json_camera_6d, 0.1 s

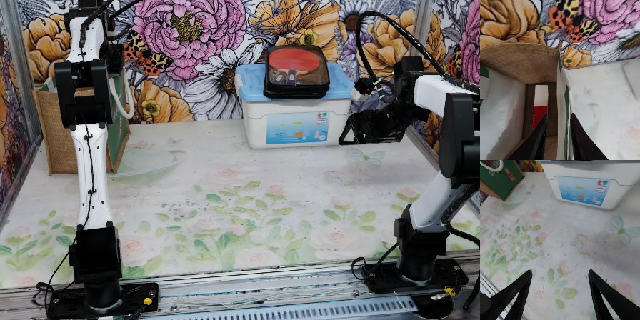R 267 -48 1169, -50 35 79, 83 -7 55, 81. L -339 -231 1340, 3 29 96, 100 2 -3, 34. Camera 717, 0 -86 -50
{"right": {"position": [0.267, -0.048, 1.169], "rotation": [-0.251, -0.933, 0.259, 0.830, -0.069, 0.554], "gripper": 0.081}, "left": {"position": [-0.339, -0.231, 1.340], "rotation": [0.027, -0.956, 0.291, 0.999, 0.018, -0.032], "gripper": 0.034}}

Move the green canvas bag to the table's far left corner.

{"right": {"position": [0.267, -0.048, 1.169], "rotation": [-0.251, -0.933, 0.258, 0.829, -0.070, 0.554], "gripper": 0.081}, "left": {"position": [-0.336, -0.244, 1.286], "rotation": [0.029, -0.952, 0.303, 0.999, 0.017, -0.045], "gripper": 0.047}}
